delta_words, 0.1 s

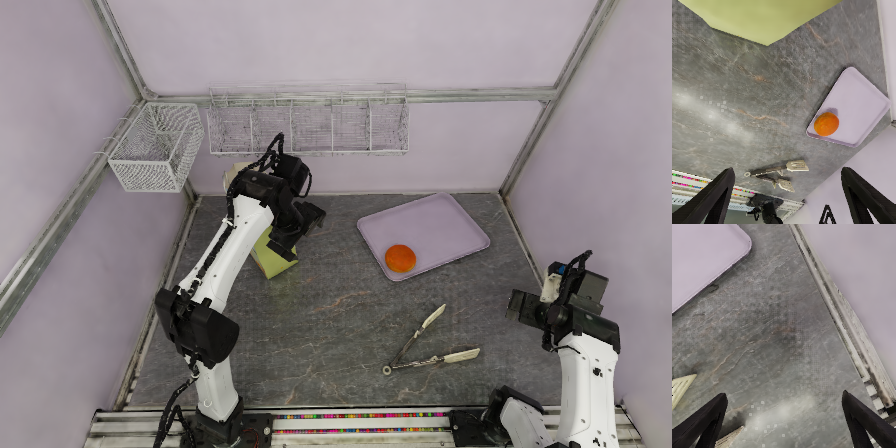R 463 730 341, 21 83 53, 93 0 -36, 96. L -75 631 476, 25 94 24, 59 -34 73, 91. Camera 881, 0 77 64, 100 0 0

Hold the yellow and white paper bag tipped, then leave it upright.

R right 0 L left 26 up 15 away 10 tipnear 4 ccw 14 tipright 7 open 1
